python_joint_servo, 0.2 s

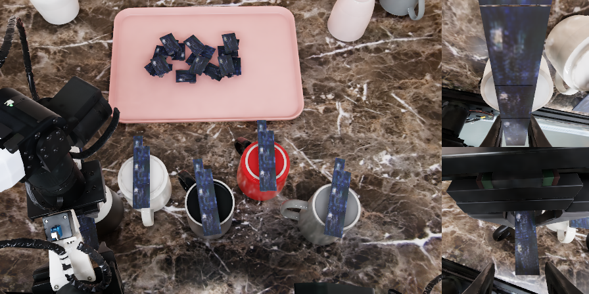R joints 92 125 107 -55 43 71, 99 179 130, 67 23 -70, 27 -96 -5, 56. L joints -30 80 61 -77 6 -46, 163 188 121, -15 -4 -99, 28 -96 0, 26. Camera 5 -9 787, 38 -1 -93, 1 -100 2
right.servo_j([1.599, 2.188, 1.865, -0.963, 0.754, 1.233])
right.gripper.move(0.056)
left.servo_j([-0.530, 1.404, 1.068, -1.349, 0.112, -0.799])
left.gripper.move(0.026)

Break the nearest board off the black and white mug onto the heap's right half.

right.servo_j([1.596, 2.196, 1.835, -0.968, 0.775, 1.220])
right.gripper.move(0.057)
left.servo_j([-0.530, 1.403, 1.067, -1.348, 0.114, -0.800])
left.gripper.move(0.000)
